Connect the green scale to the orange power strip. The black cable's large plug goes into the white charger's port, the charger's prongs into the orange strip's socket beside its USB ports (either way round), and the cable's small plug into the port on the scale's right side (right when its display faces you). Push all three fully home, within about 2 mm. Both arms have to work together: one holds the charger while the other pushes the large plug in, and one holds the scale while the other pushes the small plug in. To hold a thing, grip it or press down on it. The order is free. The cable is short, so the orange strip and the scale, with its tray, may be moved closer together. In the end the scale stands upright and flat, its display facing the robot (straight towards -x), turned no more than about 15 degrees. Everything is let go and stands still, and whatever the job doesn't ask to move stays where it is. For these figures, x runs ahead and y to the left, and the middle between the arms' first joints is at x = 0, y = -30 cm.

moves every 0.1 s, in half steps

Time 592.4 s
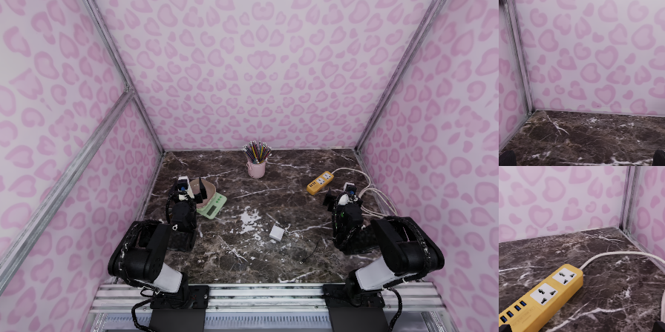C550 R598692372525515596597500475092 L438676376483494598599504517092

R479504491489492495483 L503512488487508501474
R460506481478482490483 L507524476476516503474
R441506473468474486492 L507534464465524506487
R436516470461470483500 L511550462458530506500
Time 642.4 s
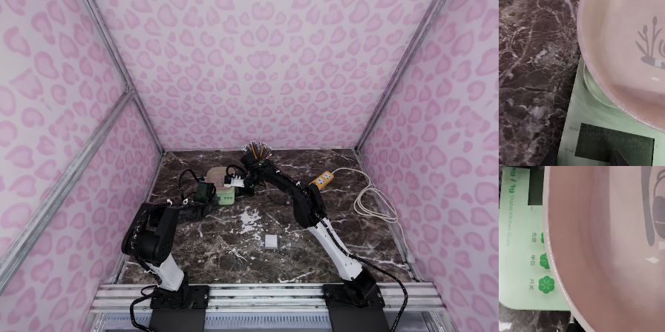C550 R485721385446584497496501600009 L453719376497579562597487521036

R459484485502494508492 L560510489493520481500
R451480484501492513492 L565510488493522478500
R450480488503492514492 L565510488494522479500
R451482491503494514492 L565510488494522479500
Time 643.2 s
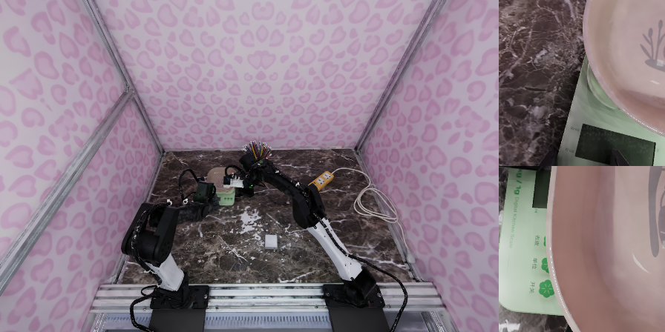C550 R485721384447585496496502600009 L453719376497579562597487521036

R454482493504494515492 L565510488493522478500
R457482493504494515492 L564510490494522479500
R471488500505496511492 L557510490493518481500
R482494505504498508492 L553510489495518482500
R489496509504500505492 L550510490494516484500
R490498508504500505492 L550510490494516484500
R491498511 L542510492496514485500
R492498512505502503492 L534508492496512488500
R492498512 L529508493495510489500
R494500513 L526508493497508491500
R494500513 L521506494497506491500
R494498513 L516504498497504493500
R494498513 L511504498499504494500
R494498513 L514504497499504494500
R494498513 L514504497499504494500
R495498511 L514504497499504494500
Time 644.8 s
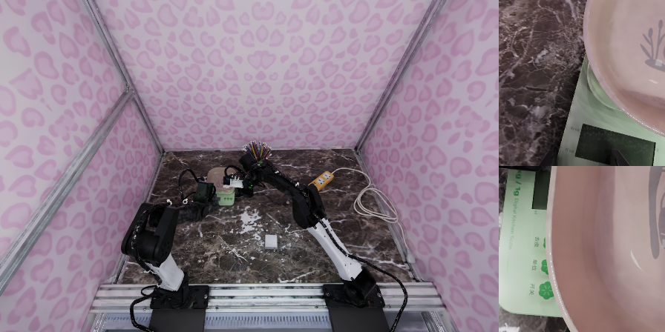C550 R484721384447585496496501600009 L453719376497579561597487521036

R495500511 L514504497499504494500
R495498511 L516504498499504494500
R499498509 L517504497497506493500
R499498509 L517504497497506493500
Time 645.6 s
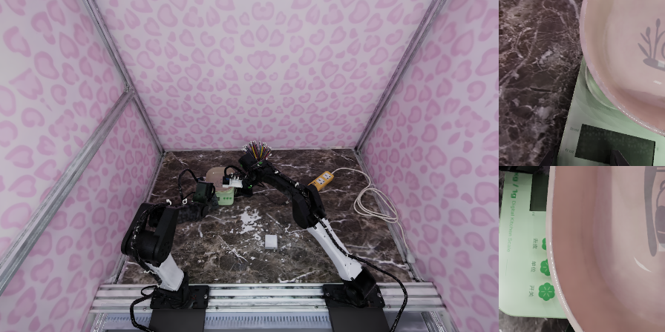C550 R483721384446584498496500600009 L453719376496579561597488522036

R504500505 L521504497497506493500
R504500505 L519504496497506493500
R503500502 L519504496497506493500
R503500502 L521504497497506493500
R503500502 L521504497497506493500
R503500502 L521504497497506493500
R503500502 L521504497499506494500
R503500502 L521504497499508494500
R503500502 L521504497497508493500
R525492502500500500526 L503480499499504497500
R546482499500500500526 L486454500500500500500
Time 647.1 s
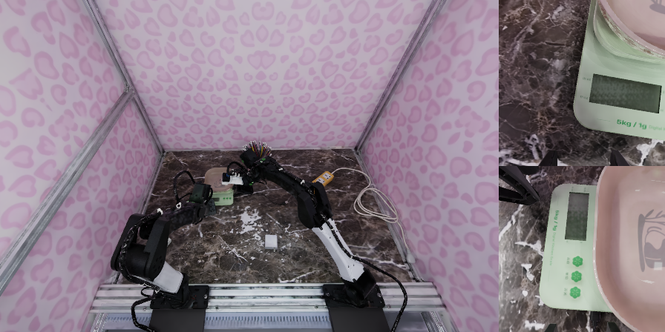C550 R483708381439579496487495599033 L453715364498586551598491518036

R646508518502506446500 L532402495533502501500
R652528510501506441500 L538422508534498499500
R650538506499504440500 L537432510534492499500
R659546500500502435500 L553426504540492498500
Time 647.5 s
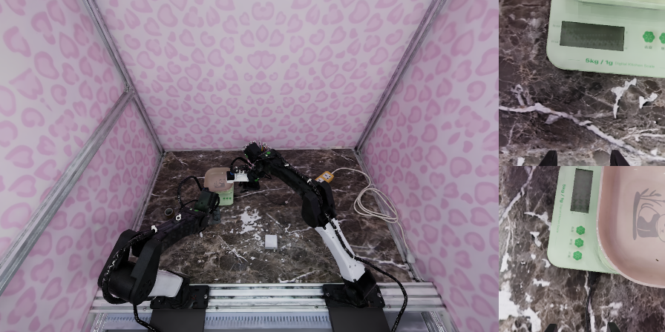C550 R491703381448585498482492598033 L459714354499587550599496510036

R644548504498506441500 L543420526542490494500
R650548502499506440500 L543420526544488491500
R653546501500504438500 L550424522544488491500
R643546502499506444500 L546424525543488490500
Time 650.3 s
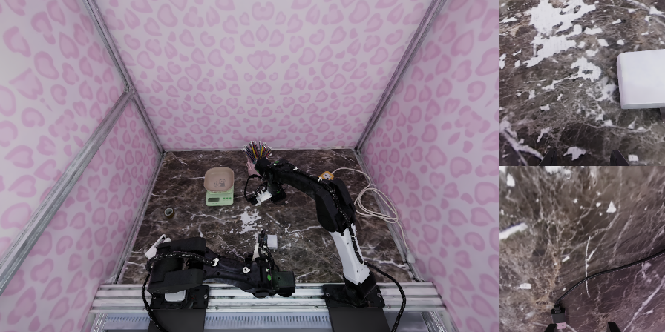C550 R530714375510599513460492591033 L508713312497572570599513491036

R589506489494504462500 L579456493519494467500
R578504492493504467500 L578456494518496466500
R560502492496502473500 L573456498518496466500
R539498495498500482500 L569456500518496466500
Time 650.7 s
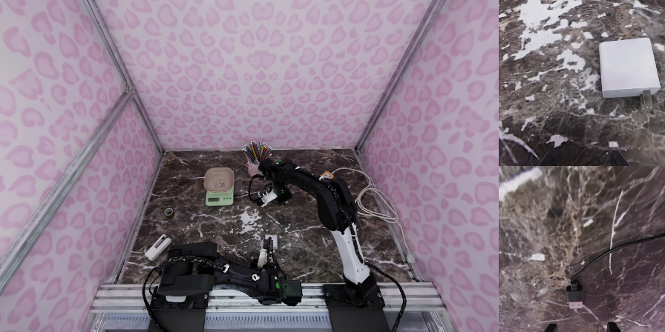C550 R538714374520597511461498592033 L511713309497570571599514491036

R522500496499500487500 L568456502516496465500
R512500496498500492500 L568454502516496465500
R506500499 L568454502516496465500
L569456500515498467500
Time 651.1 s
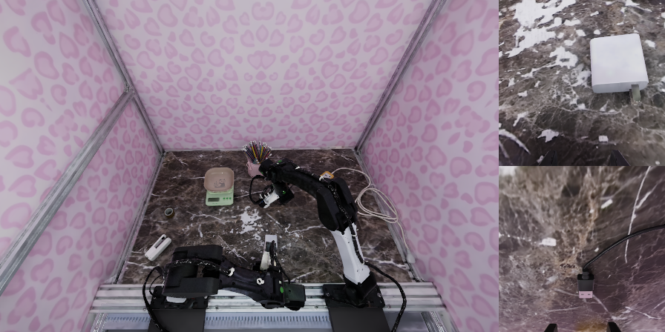C550 R541714373525596510460501592033 L514714307497569572599514491036

R496502502 L563456503515498467500
R495502504 L559454505513496466500
R495502504 L557454509513496466500
R495502504 L557454512513496466500
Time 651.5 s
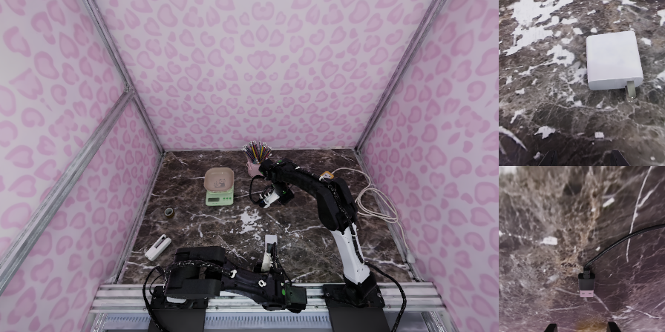C550 R541714373525596510460501592033 L514714307497569572599514491036

R495504504 L557454512513496466500
R496504502 L557454512513496466500
R497506501 L552460508511498469500
R497506501 L537470506509498475500
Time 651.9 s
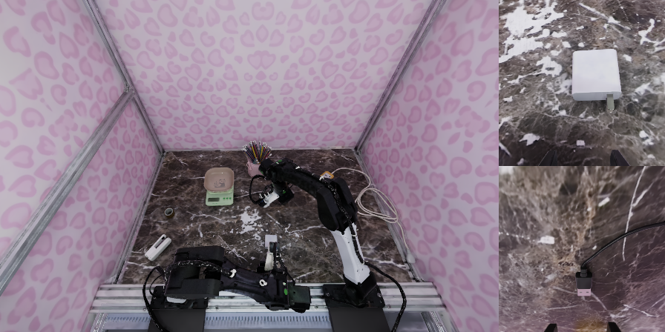C550 R541713373525596510460501592033 L519711308502566575600506492036

R497506501 L524480504505500482500
R497506501 L515484503503500488500
R497506501 L509488501500500493500
R500504500 L503494499
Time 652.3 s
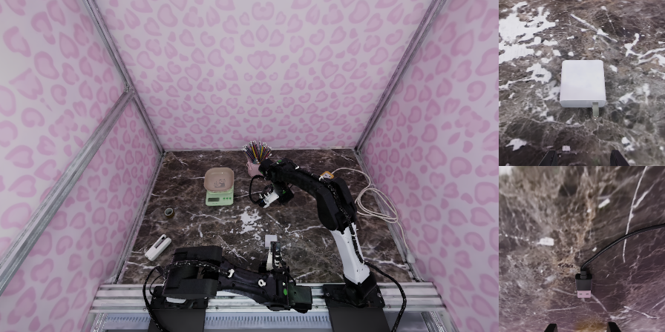C550 R541714373525596510460501592033 L521709308506564577600500493036

hold
hold
hold
R496524502 L502516523510500499540
R495548504503502499500 L502534547520500499540
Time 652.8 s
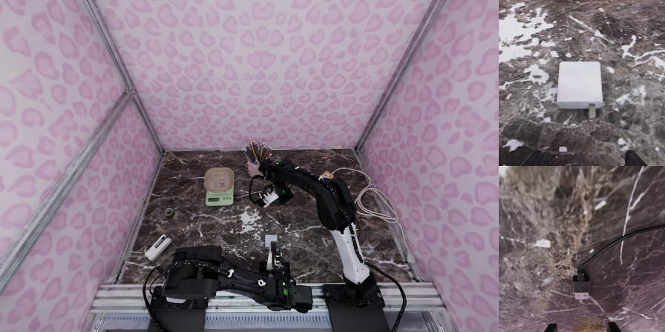C550 R540715374525596511460500592033 L522708309507563578600498492065

R496554502 L500548565529500500520
R501552496 L495556569530498506500
R502536497 L501552560527500506500
R502520497 L503534538519502503500
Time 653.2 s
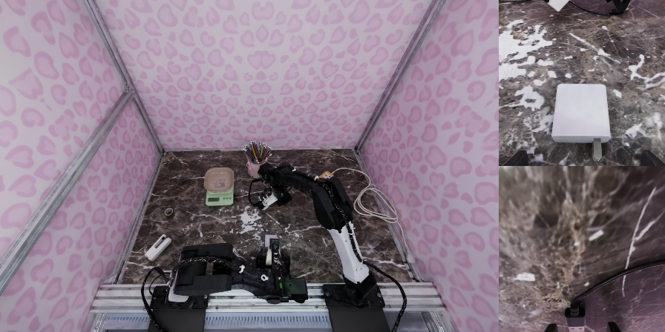C550 R540721375525596511461499592033 L522714317507553585600498493076

R502514497 L502530533515502503500
R504512493 L497530529511502505500
R506512492 L492536531507500507500
R507512490 L488536526505500511500
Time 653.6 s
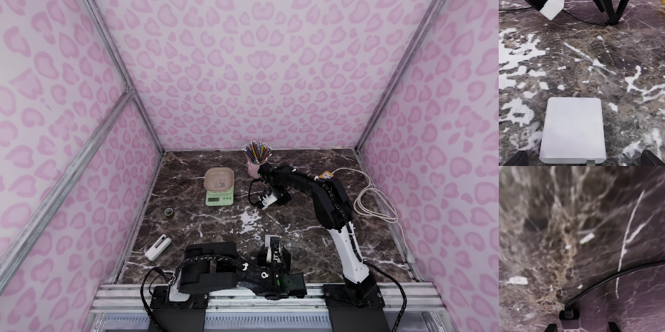C550 R539721375524596512461498592033 L524716321509548587600495492076

R507512490 L490534522503500509500
R507510490 L488536521503500509500
R504506493 L484538521502500511500
L483540522501500513500
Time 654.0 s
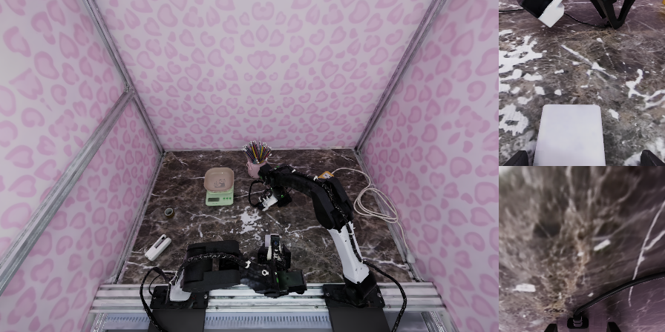C550 R540723374525596511461500592033 L524717323509547588600495492076

L485536519501500513500
L486532514501500510500
L484530509501500510500
L482530505501500510500
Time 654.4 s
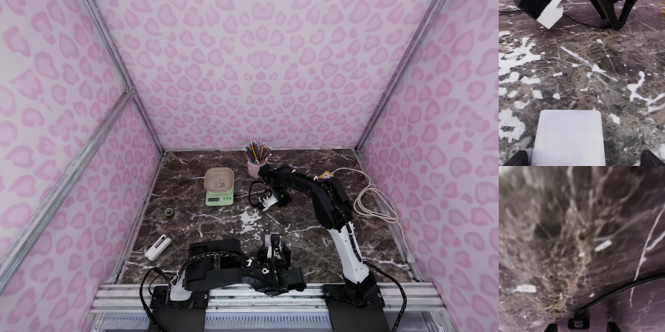C550 R540723374525596510462500592033 L525718325509547588600495492076

L481530507499500512500
L479530506499500512500
L482524505499500512500
L491514503
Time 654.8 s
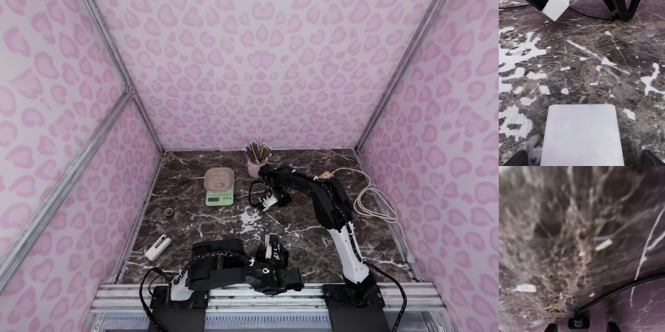C550 R540723374525596511462500592033 L522721325507547588600500492076

L497504501
hold
hold
R500498500500498500467 L500500500500500500463
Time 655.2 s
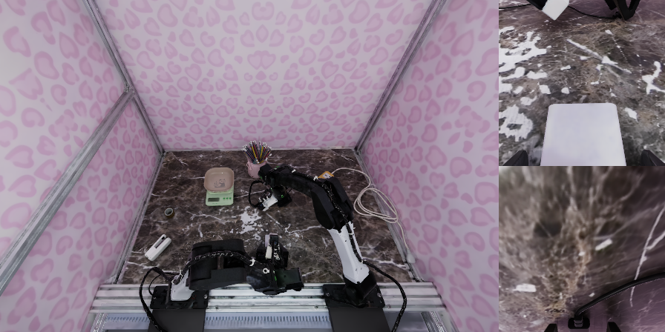C550 R540723374525596511462500592023 L522722325507547588600501492067

R500498500500498500467 L500500500500498500463
R499498502500500500487 L500500500500498500481
R499498502500500500488 L500500500498500499489
R499498502500498500488 L503500499499500497489
L503500499499500497489
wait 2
R496484499499504502490 L502490511500494500490
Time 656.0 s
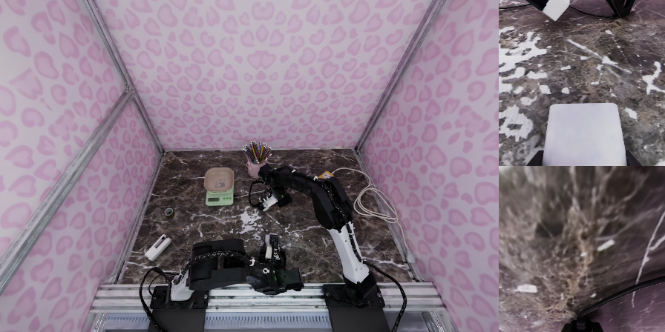C550 R540723374526596510462500592013 L522722326507547588600501492050

R491468496499506502490 L504482522500488500490
R487468494499522504490 L512480551500474500490
R486476488499538504490 L517484572500464500490
R486488481498548506490 L511496567501464503490
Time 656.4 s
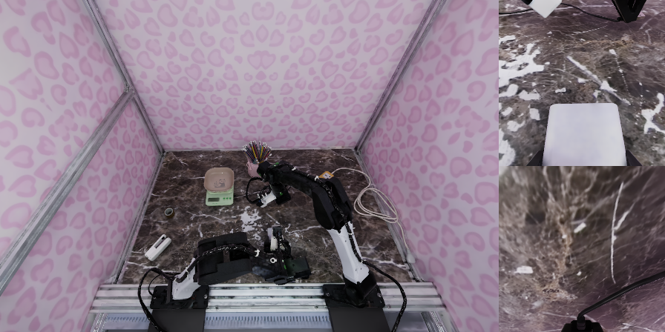C550 R539718375525596510470498595013 L526720334496548588600498506050

R486498478497554508490 L496504553501470506490
R483502475496558509490 L486504522502484508490
R479500477496560509490 L487498506503492507490
R478498478498560511490 L491492499502496504490
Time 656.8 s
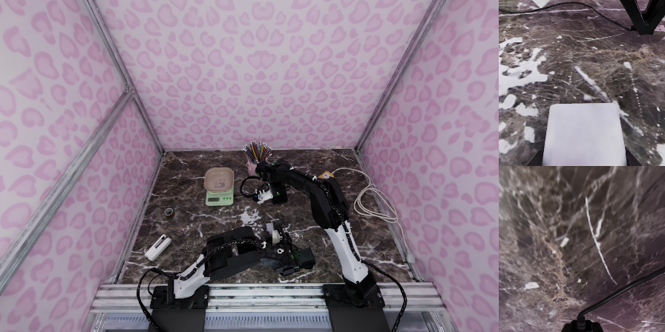C550 R537718373524597504495497600013 L526721339487549586599499515050

R477498477496560509490 L497492501
R478498476496560509490 L500492500
R477498477498562511490 L502492501
R477498477499562509490 L502492501
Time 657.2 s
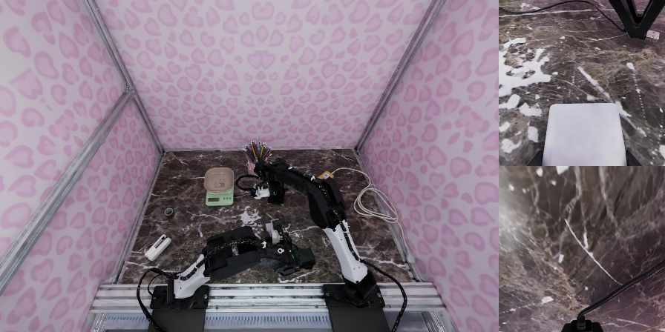C550 R534718371521598499522497598013 L525721339486549586599500516050

R476498479499562509490 L502494501
R474496481498560511490 L502496501
R474498481498560511490
R476498482496562509490
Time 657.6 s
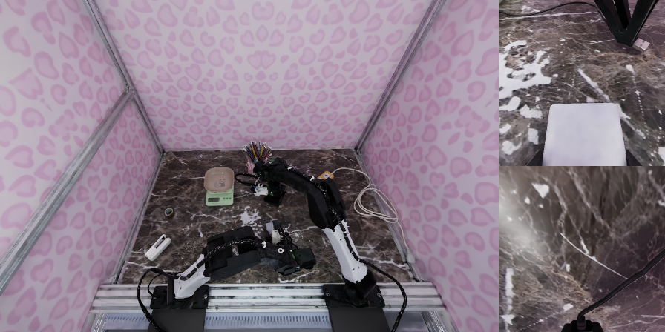C550 R531718368517598494547497588013 L525721339486548587599500516050

R473498482497562508490
R472500484497562505490
R472500481493562503490
R473502480492562502490
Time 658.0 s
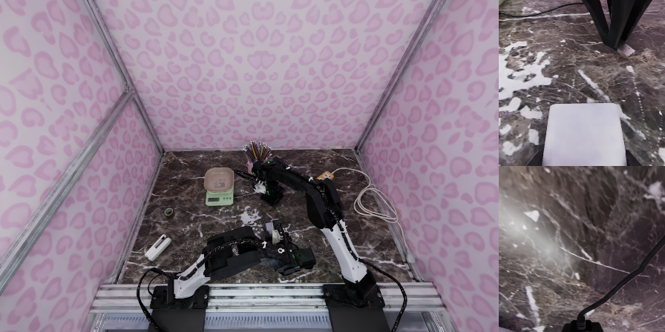C550 R528718367513599490569498572013 L525720339485548587599500516050

R474502478492562502490
R477500477491562499490
R476500479491560499490
R476500482491560499490
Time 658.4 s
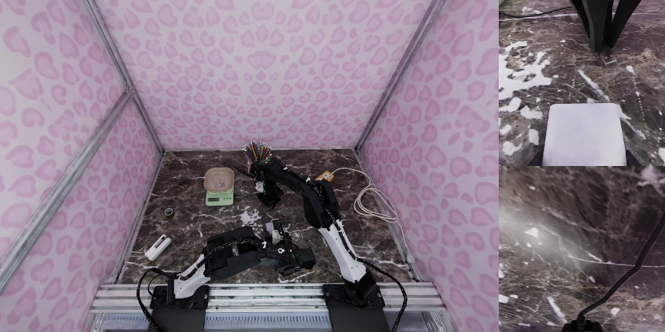C550 R525718364510598484586499551013 L525720339485548587599500516050

R480502479491562499490
R481502478491560499490
R482500476489556498490
R487502472489540498490
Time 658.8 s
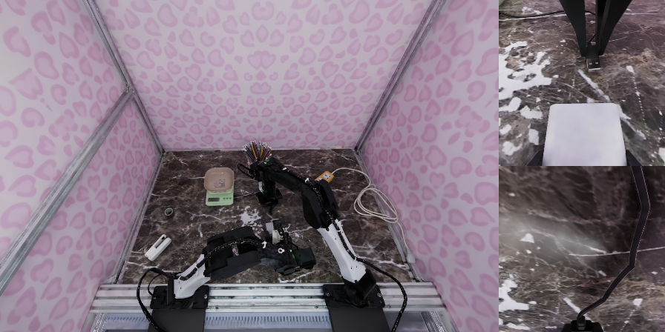C550 R522718362506598480596500527013 L525720339485548587599500516050

R493502471489526498490
R497504472491516499490
R500504471491510499490
R499500473493508500490
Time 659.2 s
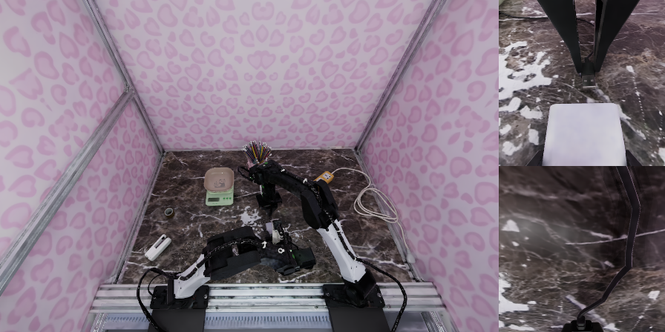C550 R523720358507596475598498521013 L525720339485548587599500516050

R495492482496508502490
R493486488498506503490
R494482494499506504490
R495482497501506506490
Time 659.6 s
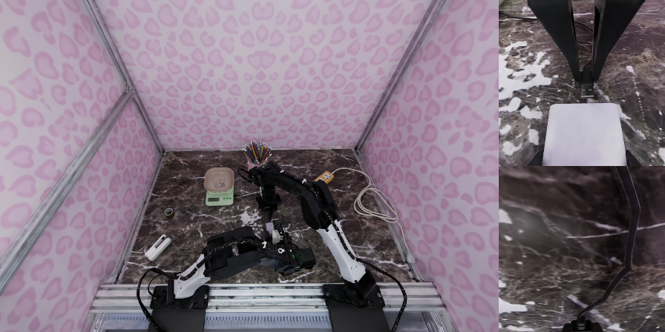C550 R522721357507596473598498520013 L525720339485548587599500516050

R497482498502506504490
R497482498502504504490
R496480499502504504490
R496480499502504504490
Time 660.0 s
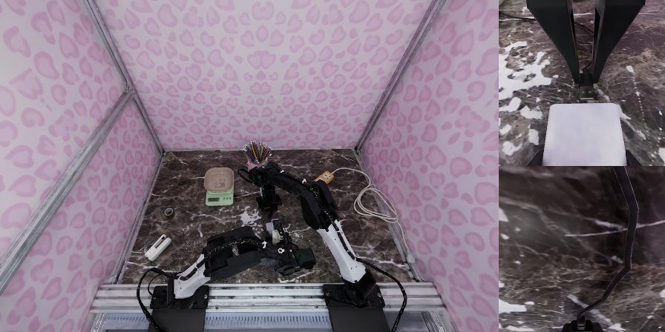C550 R522721356507596472598499519013 L525720339485548587599500516050

R496482499
R497488501
R500496500
hold
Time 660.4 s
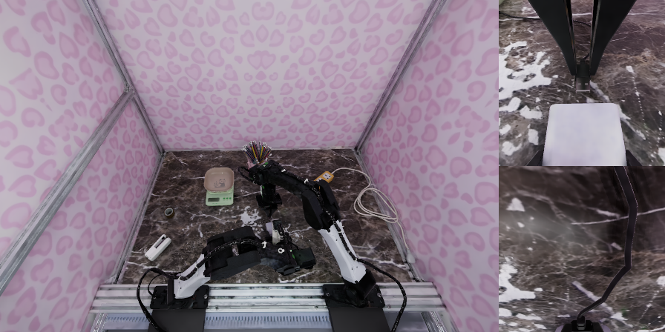C550 R522719356505596474598500518013 L525720339485548587599500516050

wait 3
R504502491
R504502483
R503500485
R497494491
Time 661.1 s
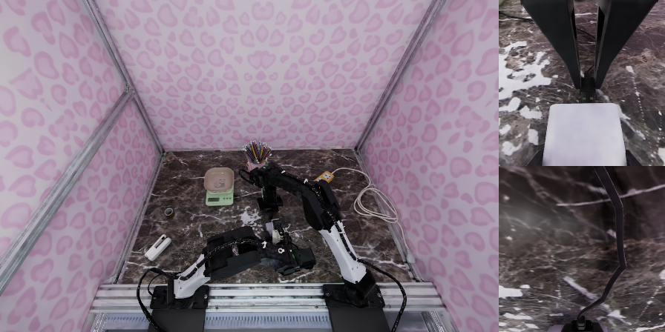C550 R523720354507596471598499518013 L525720339485548587599500516050

R493492493507500504490
R497494491505500503490
R496496492
R496498492
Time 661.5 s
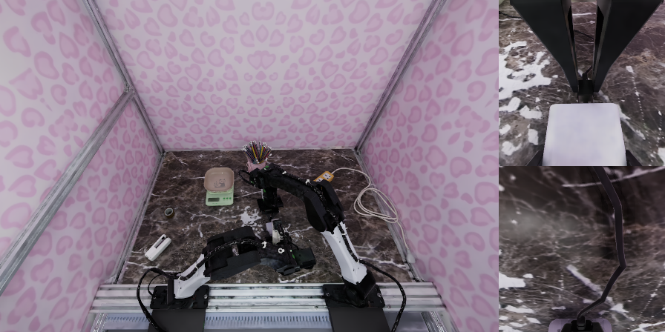C550 R523719352506596473598499518013 L525720339486548587599500516050

R498498489
R499498490
R499496494
R499496497
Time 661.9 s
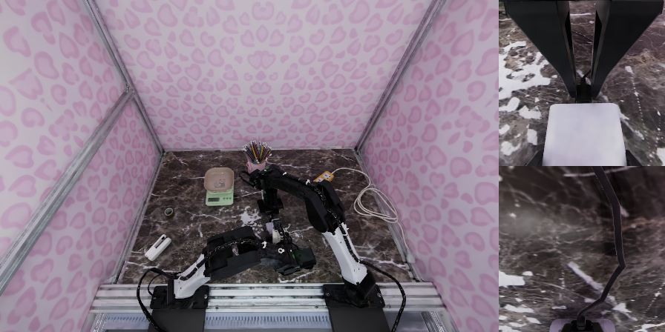C550 R523720351505596474598500518013 L525720339486548587599500516050

R499496497
R498496496
R499496494
R499496497
R499496497
R499496497
